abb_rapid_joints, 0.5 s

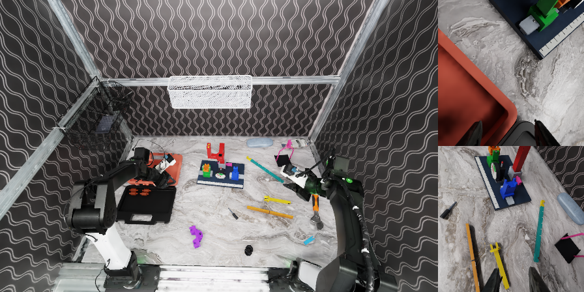R joints -19 72 64 -56 -43 -76, 298 -287 224, 52 54 -66, 84 -47 27, 29. L joints 2 107 68 -33 34 40, 397 229 73, 29 -54 -79, -71 -67 20, 54. Camera -82 -44 870, 66 4 -75, 3 -100 -3
T_ROB_R: MoveAbsJ [-18.8,71.6,63.6,-55.7,-43.3,-76.3], vmax, fine, tool0;
T_ROB_R: g_MoveTo 28.9;
T_ROB_L: MoveAbsJ [2.0,106.7,68.4,-32.7,33.7,39.5], vmax, fine, tool0;
T_ROB_L: g_MoveTo 54.1;

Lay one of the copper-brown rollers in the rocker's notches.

T_ROB_R: g_MoveTo 28.4;
T_ROB_L: MoveAbsJ [6.7,97.6,61.0,-32.0,17.5,23.1], vmax, fine, tool0;
T_ROB_L: g_MoveTo 51.8;
